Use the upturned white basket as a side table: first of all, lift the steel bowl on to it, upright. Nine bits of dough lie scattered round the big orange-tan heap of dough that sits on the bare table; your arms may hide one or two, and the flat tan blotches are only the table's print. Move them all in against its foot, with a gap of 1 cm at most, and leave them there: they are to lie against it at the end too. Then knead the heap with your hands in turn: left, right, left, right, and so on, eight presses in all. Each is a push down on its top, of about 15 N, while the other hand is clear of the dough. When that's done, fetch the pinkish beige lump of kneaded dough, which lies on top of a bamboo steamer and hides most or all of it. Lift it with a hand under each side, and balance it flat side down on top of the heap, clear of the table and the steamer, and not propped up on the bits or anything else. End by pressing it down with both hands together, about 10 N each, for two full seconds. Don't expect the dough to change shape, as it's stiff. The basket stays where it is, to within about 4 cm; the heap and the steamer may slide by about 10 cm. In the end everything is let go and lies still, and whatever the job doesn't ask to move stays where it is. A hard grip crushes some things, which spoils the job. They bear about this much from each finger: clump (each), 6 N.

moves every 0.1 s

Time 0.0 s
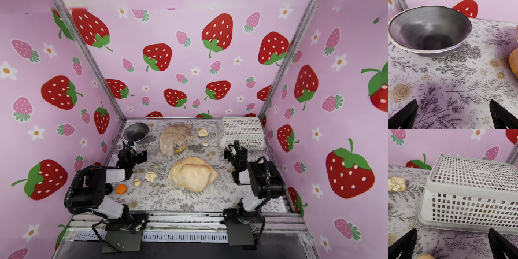C550 R561702387504530595599486501093 L405710384497553585600494507093

L498499503498496494460
L497497506495492487460
L495494510493488482470
L493489514493485480491
L492489513493483479495
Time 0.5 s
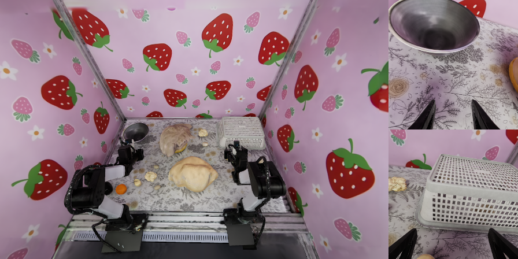C550 R561702387504530595599486501093 L404709387497559581596480518046

L491493509492483478500
L491495508491482478500
L491495508490481479500
L492495508490481479500
L492497507490481479500
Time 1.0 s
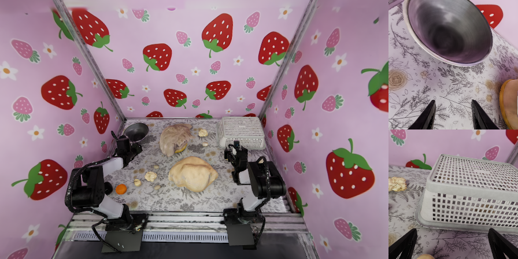C550 R561702387504530595599486501093 L402705391496567574582460541046

L491498506490480479500
L492499506489479480500
L492497506489479480500
L492496506490479481500
L492497505490478481500
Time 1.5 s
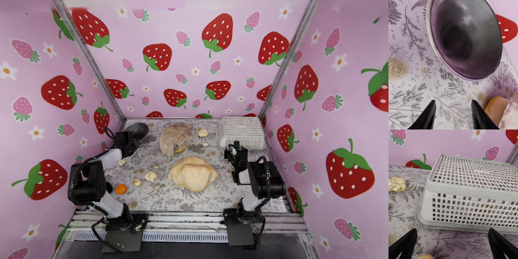C550 R561702387504530595599486501093 L399703395495576565559449563046

L492498504490478482500
L492498504489477482500
L492497503489477482500
L491497503489476483500
L492497502489476484500
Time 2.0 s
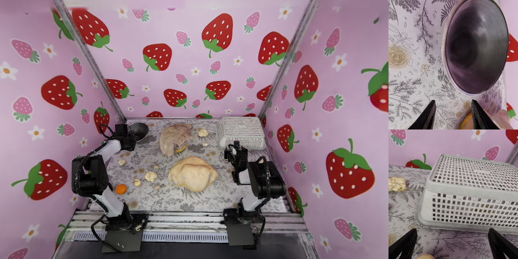C550 R561702387504530595599486501093 L396701399495583556529447580046

L495500499491483488500
L495500498492483489500
L493501497491483490500
L493499500492484490500
L492497501492482490500
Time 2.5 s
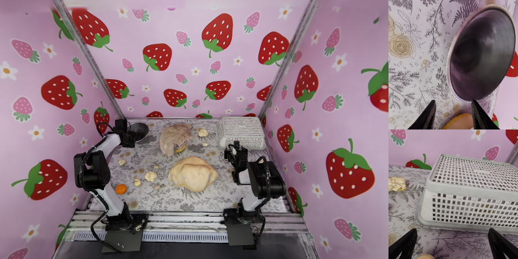C550 R561702387504530595599486501093 L395700402495587549506451587046

L493498499491481490500
L494499498492483491500
L495501496493488494500
L496502493494493496500
L497502494496496498500
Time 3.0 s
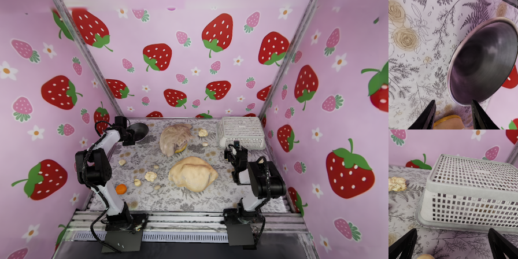C550 R561702387504530595599486501093 L394699403495590544489456589046

L497500496497498499500
L497500497497498499500
L497500497497499499500
L497500498
L499501498
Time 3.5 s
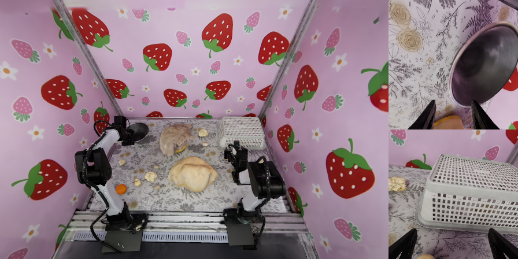C550 R561702387504530595599486501093 L393699402495591542487458590046

L500501499
hold
hold
hold
hold
L499513506501500501500
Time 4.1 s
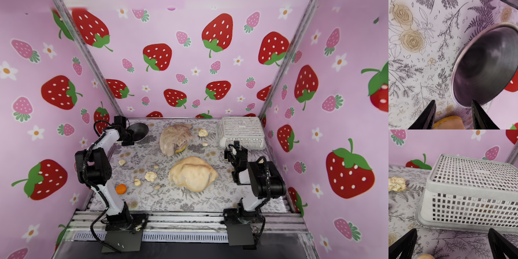C550 R561702387504530595599486501093 L393699402495591541487459590046

R500500501 L497527512502500501500
L497529513
R500501501 L497531510
L498527508
L498524509
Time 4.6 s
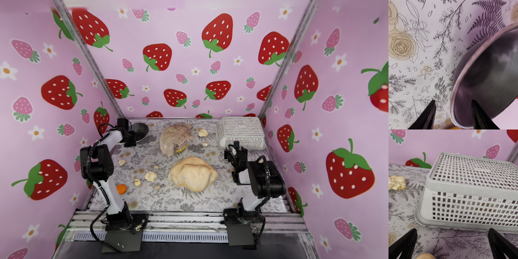C550 R561703387504531595599486501093 L392708406495591541487459590046

L498524510
R500498501 L498519506500500501460
R500498501 L499513502500500501460
R500498501 L499506501500500501475
R500497501 L499504500500500501494
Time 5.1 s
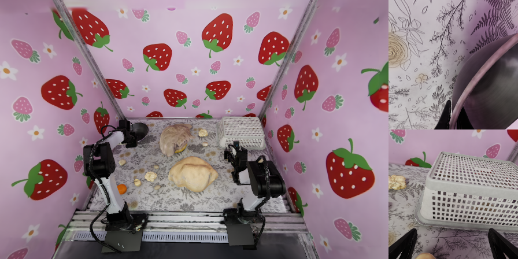C550 R561703387504531595599486501093 L392713407495591541487459590007

R500497501 L499493500502500501494
R500497501 L499481501503500501494
R500497501 L500470500505500501494
R500498501 L502459499506500501494
L505451497507501502494
L507445498510502502494
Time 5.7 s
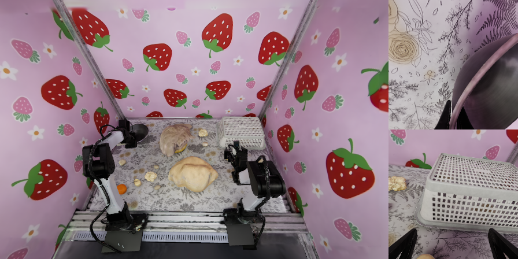C550 R561702387504530595599486501093 L392711404495593538487462592007

L509433506517504503494
L510427512522505503494
L511438512520505503494
L514442509520505502494
L516443507520506502494
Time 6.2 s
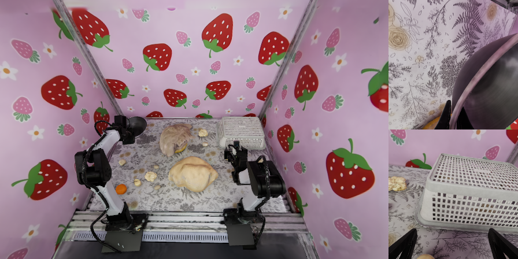C550 R561702387504530595599486501093 L394696405495587549490451587007

L521439504521507502494
L524432504522508502494
L529434501521509502494
L533441497518510502494
L537450494515511501494
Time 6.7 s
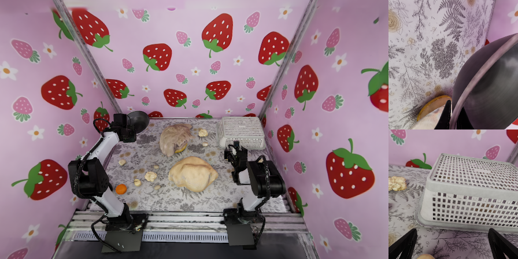C550 R561702387504530595599486501093 L403682402499581559496441581007

L539456493513512501494
L541458492512512501494
L542458491512512500494
L542457492512511500494
L541456492513510500494
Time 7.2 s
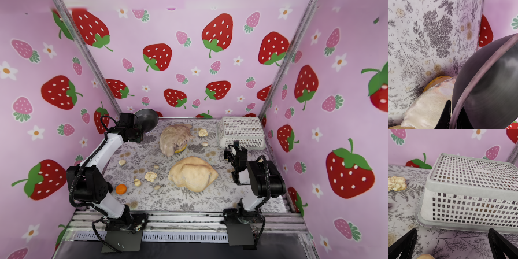C550 R561702387504530595599486501093 L419676398507579561508439579007

R498502500499499502500 L540458492512510500494
R496505500497498504500 L540458492512509499494
R490498498493496510460 L539457492512509499494
R485492497490494517460 L540455492512509498494
R481483495488494522471 L541458495512509498494
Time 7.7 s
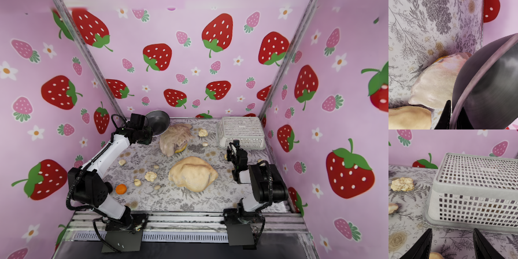C550 R558700388496533594600495506052 L436674392516580558519440578007

R480483493485494524491 L542463497511509498494
R479493488479494525495 L542462497511509498494
R478500485475494525500 L542462496510509497494
R478500483474495524500 L542461497510509497494
R477498482473495524500 L542464497510509497494
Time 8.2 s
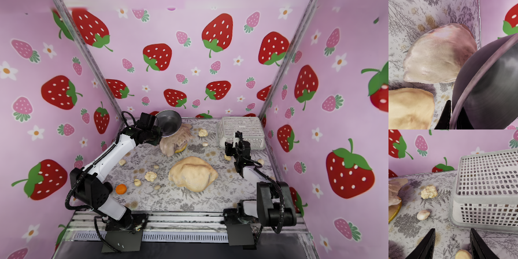C550 R551690388479543588597523512045 L453668387525579556530439573007

R477494482473496523500 L543468496509510497494
R476492481472497522500 L543471495508510497494
R476490480471498520500 L544472495507510497494
R476488478471498519500 L546472494507511497494
R475489477470499518500 L547477493505512497494
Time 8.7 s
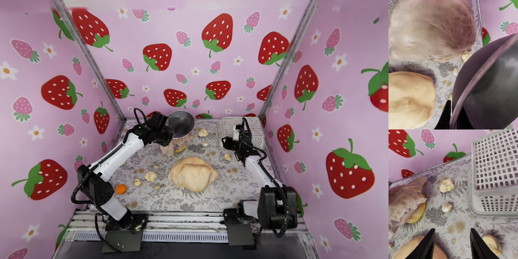C550 R544680387465557575588547506045 L469665382532580551541440568007

R474492476468499517500 L547482491504512498494
R480502477473499512500 L533484495504509498494
R481500476472500510500 L530493495502509499494
R480497475470501510500 L529500495500509500494
R476487478468502509500 L529509497498508502494
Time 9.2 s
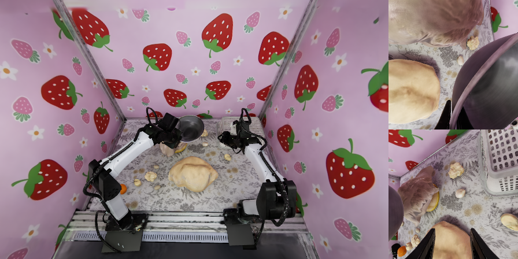C550 R536674384456569557581559491045 L480670379534584542550446568007

R475483477468502508500 L527516496497508504494
R483493475473502506500 L520508497499506502494
R485497472472503504500 L514506501500504501494
R486498471471504502500 L511501505501502501494
R485494475473503501500 L512499507502501500494
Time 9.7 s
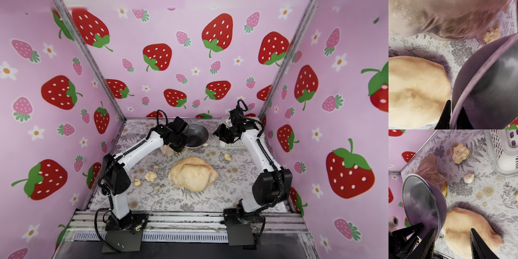C550 R528666383452578540576559475045 L485681377528591532557458570007

R487494477475504498500 L511495506503501499494
R491499476475505496500 L509490505505501498494
R493502477477505494500 L508484505506501497494
R497503478479505493500 L508481506507501496494
R502505479482505494500 L508481506507501496494
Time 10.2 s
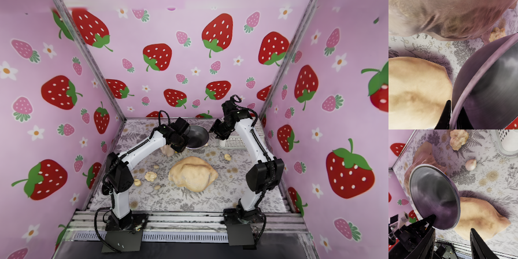C550 R522662382455585527576553462045 L485683377527592530558460571007

R504505483488503495500 L508482506507501496494
R505506487492502496500 L508482506507501496494
R503505491496500497500 L508482506507501496494
R502504494497500497500 L508482506507501496494
R501504494497500497500 L507483506506501496494
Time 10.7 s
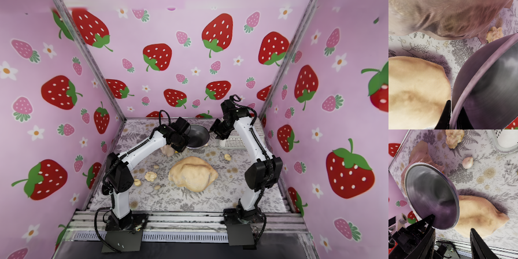C550 R522662382457586526576550460045 L487682377528591531558458570007

R502504493497500497500 L504486505505500497494
R502504493496500498500 L502489503504500498494
R502504492496500498500 L500492501
R502504492496500498500 L499493499
R502504492496500498500 L499494498
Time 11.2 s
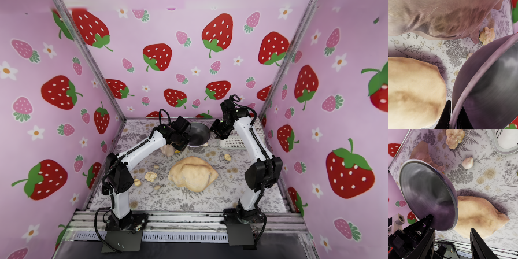C550 R522662382457586526577550460045 L488680379529589535557454568007

R502504492496500498500 L499496498
R502504493496500498500
R501503494497500499500 L500503499
R501501497 L499505499
L499505499
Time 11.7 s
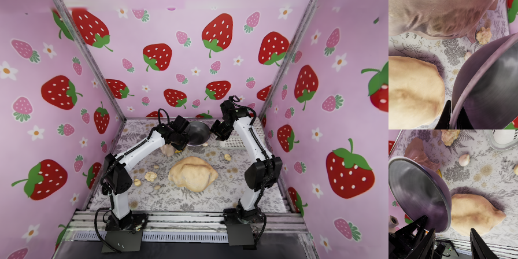C550 R523663380458588523577547458045 L488678379530588536557453568007

L499505499
L499505499
L499504499
L499504499
L500503500
L500503500
L500503500
L500503500
R494512506500500498500 L500503500
R489524512500501496500 L501502500
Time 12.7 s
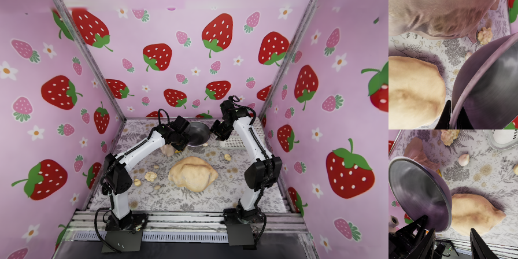C550 R522664380459588523578547458045 L488678378530589536557453568007

R484531513500501495500 L501502500
R484535510499501496500 L501502500
R488531508499501497500 L501502500
R491525508 L501502500
R493523507 L501502500
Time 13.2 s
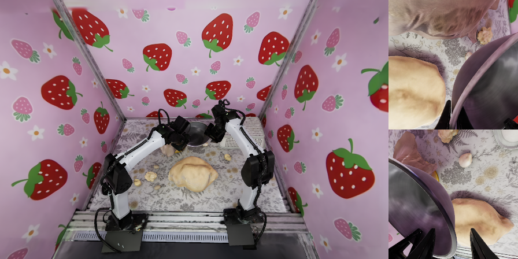C550 R516674383462590521580543458045 L488678378530589536557453568007

R494523504
R496520502499501500460
R498515500499501500460
R499510500499500500476
R500509500499501499492
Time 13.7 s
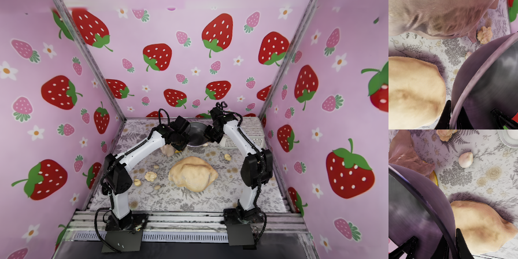C550 R515678384462590521580543459009 L488678378530588536558453567007

R500504499499501500492 L500500501
R501499499500501500492 L501499501499500499494
L500495499500500498534
L499492498500500498534
L497490496499500499524
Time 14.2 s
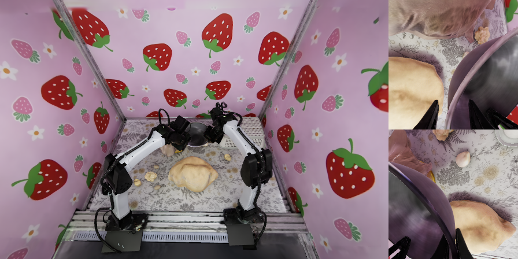C550 R516678383464591520581541457008 L489678379531588537557452566039

R498497501 L493489492
R498496502 L490480487
R498496502 L485473482
R498490500502500504493 L484465481501501497500
R498483498503500506493 L483459481505502494500
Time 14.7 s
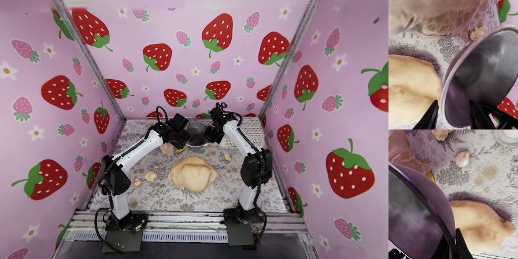C550 R516678383464591519580541457008 L487670378533586540556448565040

R502477501505503508493 L481465477508508494478
R505471504507505510493 L481476475510514496478
R520473511508512508493 L481495477509520501488
R531478516508517505493 L482505482508522505500
R528486514506515503493 L487508487506520505500
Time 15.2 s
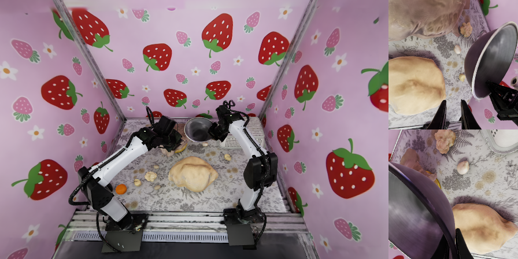C550 R522673386462588528572548449008 L481663370542579544563440549019

R531492514505517502493 L486511485507522506500
R534494514504519501493 L484512481508524506500
R540492516505522501493 L480513478510526507500
R544489519506524501493 L480510479511527506500
R544494521505523501493 L482510480511528506500
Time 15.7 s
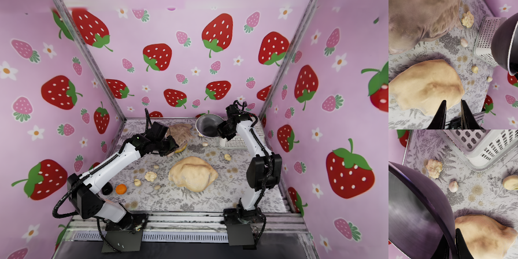C550 R536675391469588536556547432008 L474668365547579540577441525019

R542499521504523500493 L483512480511528506500
R530500517503517500493 L489510483508522504500
R530497518504517500493 L489511482508522504500
R533493521505518500493 L487512482509523504500
R527493519505515500493 L488511484507519503500
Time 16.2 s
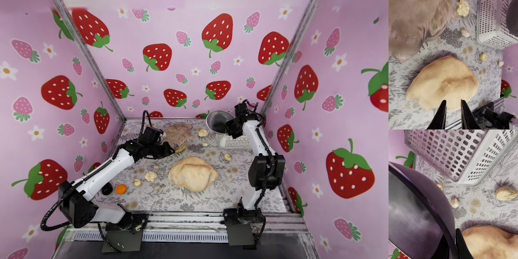C550 R548675396478587543539549422008 L468673360552578536584445498019

R534494522505517499493 L487512482508521503500
R538493524506519499493 L487513481510523503500
R543492526507522499493 L483517477511526504500
R548491527507525499493 L482518476512528504500
R549490528507525498493 L484518476512529504500
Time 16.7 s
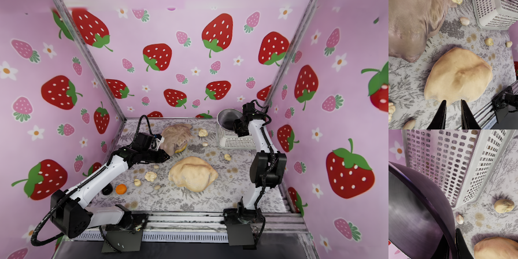C550 R562676401488587547518548414008 L461679354556576533583452472019

R549489528507525498493 L484519476512530503500
R549490527507525498493 L484521472511530503500
R550490526506525497493 L483523469510530503500
R548494522504524497493 L484522468510531502500
R545497519502523497493 L484522469511531501500
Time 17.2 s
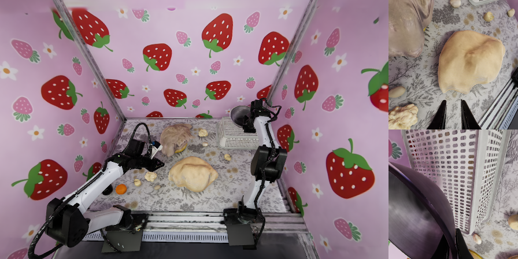C550 R578677408502587549493549413008 L453687348560575527572463442019

R534509514500517498493 L484523468510531501500
R524519512498512498493 L485523466510531501500
R515512508501507498493 L486525466509531500500
R511501508505504496493 L486527465508530499500
R509498506507503496493 L486528464508530498500
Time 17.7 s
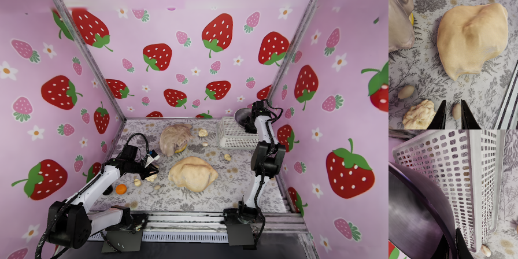C550 R583684411506589546483546413008 L444696342563575520552478418019

R509501504506502496493 L487527463508530497500
R508497502505502496493 L488526463508530496500
R508491502505502496493 L488526462507530496500
R508490500504502496493 L495518467503524495500
R506493500503501496533 L497515468503522494500
